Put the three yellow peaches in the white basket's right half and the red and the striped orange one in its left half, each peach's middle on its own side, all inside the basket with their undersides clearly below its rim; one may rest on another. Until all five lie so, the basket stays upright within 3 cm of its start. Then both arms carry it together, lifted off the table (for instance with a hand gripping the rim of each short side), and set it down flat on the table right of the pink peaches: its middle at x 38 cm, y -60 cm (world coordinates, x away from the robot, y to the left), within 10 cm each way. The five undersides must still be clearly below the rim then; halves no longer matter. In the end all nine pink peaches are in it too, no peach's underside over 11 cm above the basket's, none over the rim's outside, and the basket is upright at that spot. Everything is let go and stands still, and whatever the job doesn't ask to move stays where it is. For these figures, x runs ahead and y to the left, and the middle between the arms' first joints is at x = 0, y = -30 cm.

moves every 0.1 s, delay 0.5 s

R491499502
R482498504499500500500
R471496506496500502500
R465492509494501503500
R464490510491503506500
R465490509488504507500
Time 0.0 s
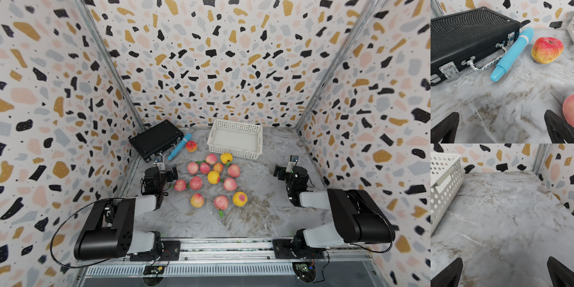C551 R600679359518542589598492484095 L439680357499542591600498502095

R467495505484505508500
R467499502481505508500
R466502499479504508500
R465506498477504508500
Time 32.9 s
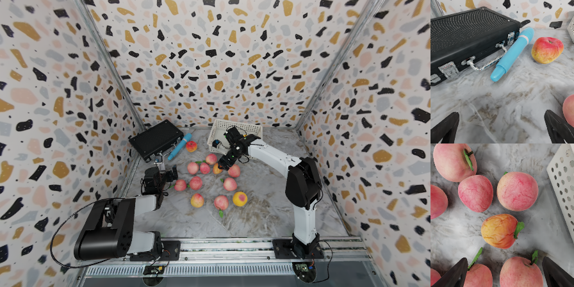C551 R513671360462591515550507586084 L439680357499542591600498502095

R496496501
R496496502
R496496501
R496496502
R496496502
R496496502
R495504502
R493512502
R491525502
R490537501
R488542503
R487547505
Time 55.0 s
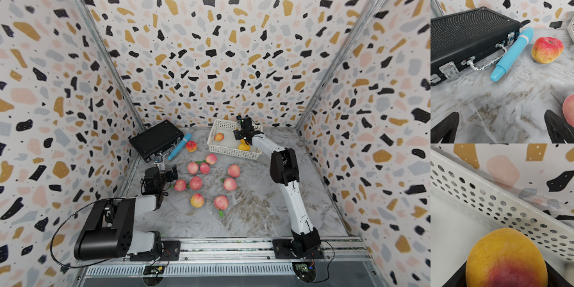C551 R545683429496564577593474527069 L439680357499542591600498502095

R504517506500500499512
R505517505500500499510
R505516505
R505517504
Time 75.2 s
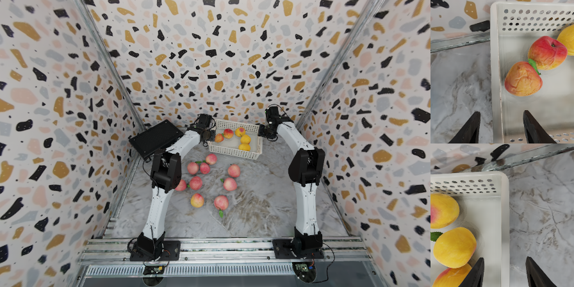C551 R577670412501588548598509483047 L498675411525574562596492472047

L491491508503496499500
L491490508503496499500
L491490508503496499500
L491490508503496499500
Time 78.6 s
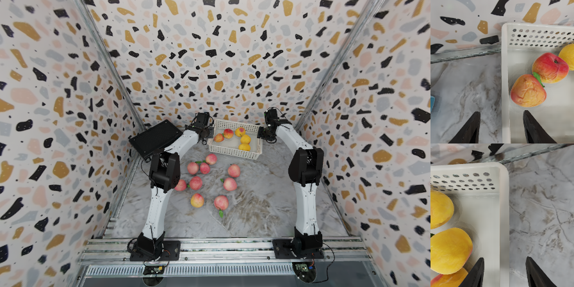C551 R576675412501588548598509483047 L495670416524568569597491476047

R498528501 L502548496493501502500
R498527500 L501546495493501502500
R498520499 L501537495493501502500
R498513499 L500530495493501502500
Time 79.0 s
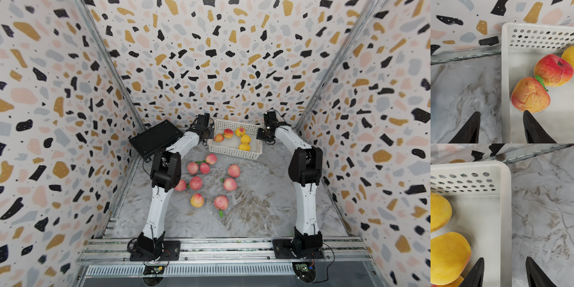C551 R576678413500587550598509484047 L496674417524567570597490476047

R498512499497500499500 L501531494493501502500
R498512499497500499500 L501531494493501502500
R498513499 L501531494493501502500
R498513499 L500531495493501502500
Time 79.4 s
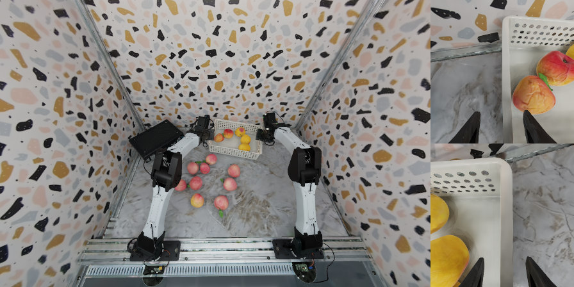C551 R576680414500586551598510484047 L496677417524567570597490476047

R498513499 L500531495493501502500
R498513499 L500530495493501502500
R499513499 L500528495494501502500
R499513499 L500526495494501502500
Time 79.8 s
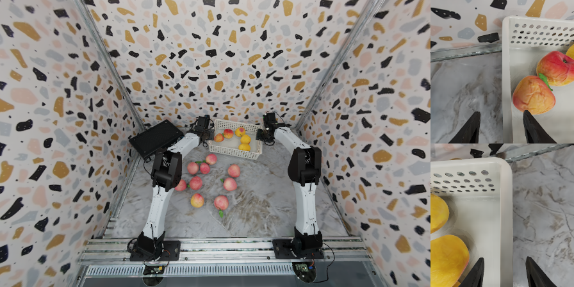C551 R576680414500586550598510484047 L496677418524567570597490476047

R499512499 L501525496494501502500
R499511500 L501526496494501502500
R499510500 L501525496495501502500
R501509500 L500526496495501502500
R501507499 L500526496495501502500
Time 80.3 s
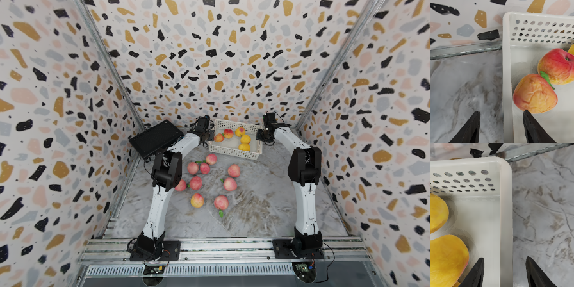C551 R576680414500587550598509484047 L496678417524568569597490476047

R500505500 L500526496495501502500
R500505500 L500526496495501502500
R500505500 L500526496495501502500
R501505500 L500524496495501502500
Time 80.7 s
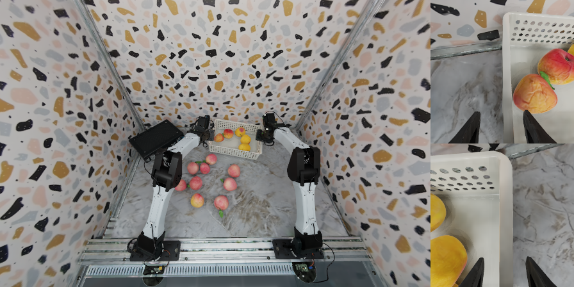C551 R576681414500587549598509484047 L496678417524568569597491476047

R501506500 L500519496496500501500
R501505500 L500510497
R500505500 L500504497
R500504500 L500503497
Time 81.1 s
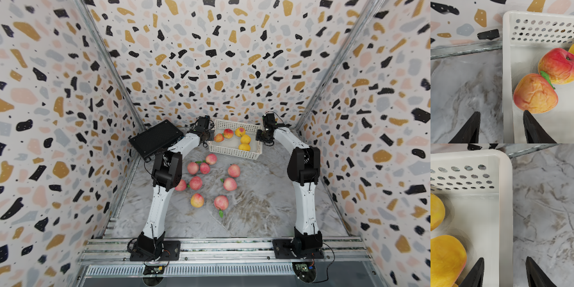C551 R576681414500587549598509484047 L496679417524569569597491476047

R500504500 L500503497
R501504500 L500503497
R501504500 L500503497
R501504500 L500503497
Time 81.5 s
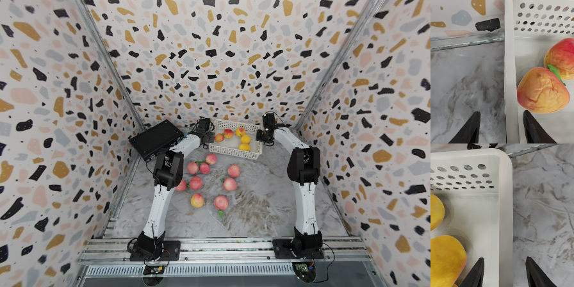C551 R576682414500587549598509484047 L496684417523571567597491476047

R500504500499501500460 L500503497499501500460
R500504500499501500460 L500502498499500500460
R501504499499501500475 L500500499499500500475
R503504499499501499493 L497501499499500501491
R503504499499501499493 L498501499499500501492
R503504499499501499493 L498501499499500501492
R503496499 L498493499
R503489499 L498486499
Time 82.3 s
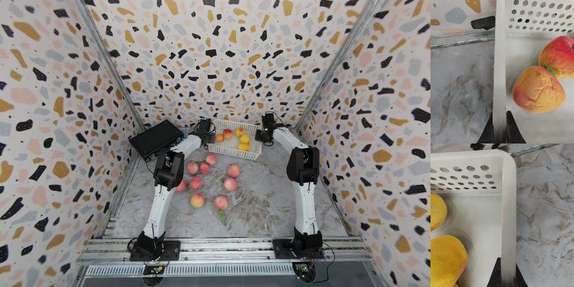C551 R575682414499587549598510484008 L497684416524571566596490475009

R505475498 L500472498
R507463498 L502459498
R514453497 L508449496
R520449496503500499493 L512445494503499501492
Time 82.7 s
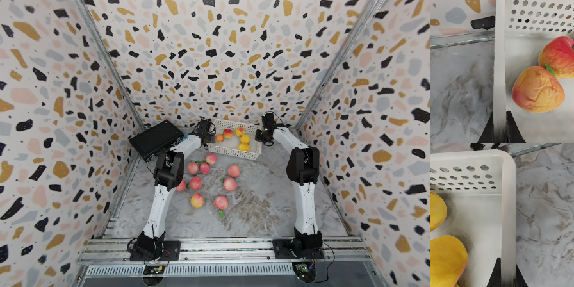C551 R575682414499587549598510484009 L497684416524571566596490475009

R528453491 L519448488502498501492
R534454488503499499493 L525449482502497501492
R539450486504498498493 L530448480504496500492
R541447487506497497493 L533448479506496499492
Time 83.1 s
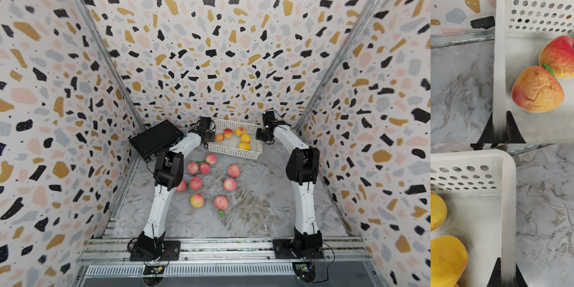C551 R575679413499589546598509484008 L498681415525573564596489475009

R541450485507497497493 L532450476506495499492
R537453484507496498493 L529450474506495501492
R534455483507495499493 L526451471506494502492
R532455484508494500493 L524450471507494502492
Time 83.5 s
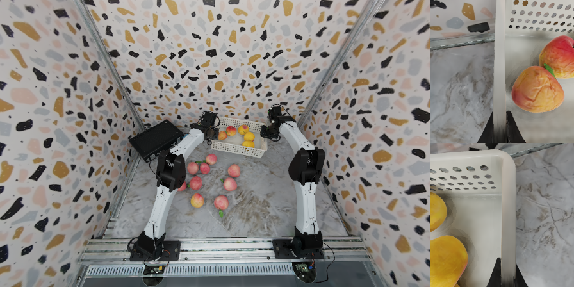C551 R581671410497590543598510485008 L504672412522575562597490477009

R531458483508494500493 L523453469507493502492
R529461481508494500493 L522456468507494502492
R528463480509494500493 L521458467507494502492
R527465479509494500493 L520460466506494503492
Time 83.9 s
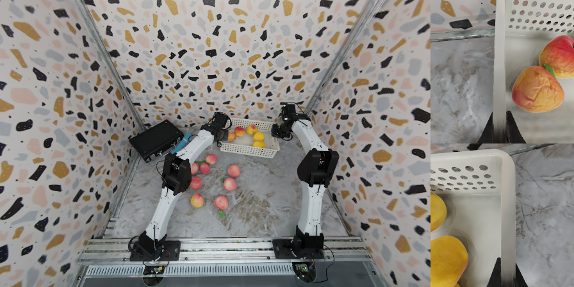C551 R594664406498591542599508487008 L517667404522576562597488480009

R528467479510494499493 L519462467506494503492
R528469478510494499493 L519465468507494502492
R529474476510495498493 L521474468506496501492
R529479474509496498493 L521480468506496501492
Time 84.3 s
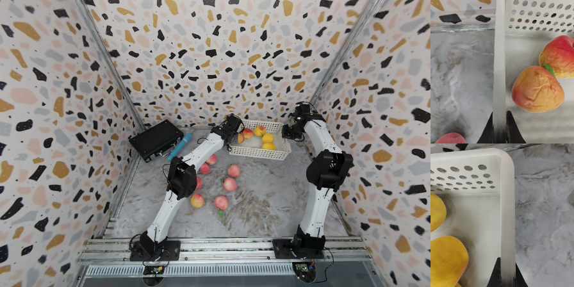C551 R605661400496591541599509490008 L528663395519575563598488484009

R527485473509497498493 L519485469506497501492
R526488473509497498493 L518489469506497501492
R523493473510497498493 L515494470506497501492
R520494475511496498493 L512494471507496501492
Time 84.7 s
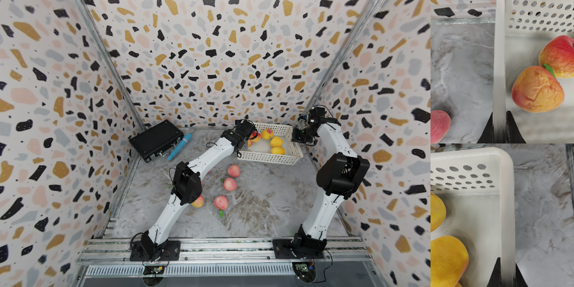C551 R615658391494591541599511492008 L538660384516575564599490487009

R515496478512496498493 L508497474507496501492
R513498482512496498493 L505499477508496501492
R508504487512496498493 L501505481508496501492
R505508490512495498493 L498509485508496501492
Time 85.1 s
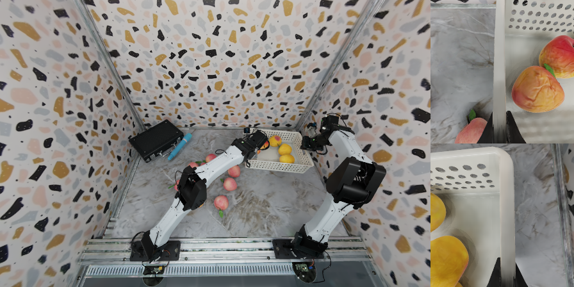C551 R625662379494592539599510492008 L548664373517576563599489487009

R503511495512496498493 L495512491508496501492
R501508500513496498493 L494509496508497501492
R500498505513496498493 L493500501508497501492
R499498506511496498493 L493498502507497501492
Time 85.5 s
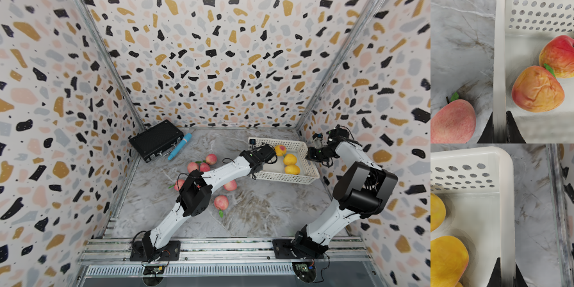C551 R632671368494592538599510491008 L554672362517576563599490486009

R499502505508497498493 L494501501505498501492
R499504502507497498493 L494502500503499501492
R499508500505498498493 L493506500
R499511499504498498493 L494509499
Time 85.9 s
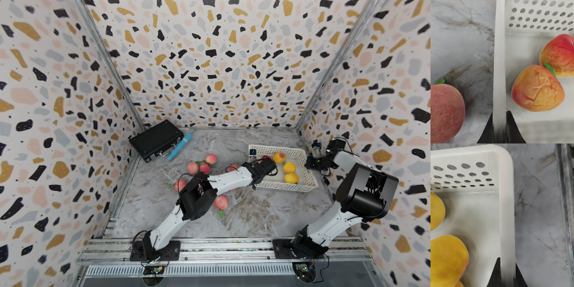C551 R633681363493591540599511492008 L556683356516575565599490487009

R499513498 L493511499500499503492
R499513497501498499533 L494511498499500504532
R498512496499498499533 L493511498499500504532
R498511495499499500524 L494510498499500504523
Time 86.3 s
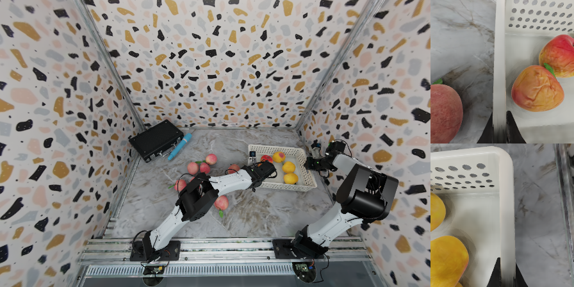C551 R633682365493589546599511494008 L556684357516572568599489488009

R498506497 L496507498500500503500
R498504497 L495507498500500503500
R498504497 L495507499500500503500
R497504496 L494508499499500503500
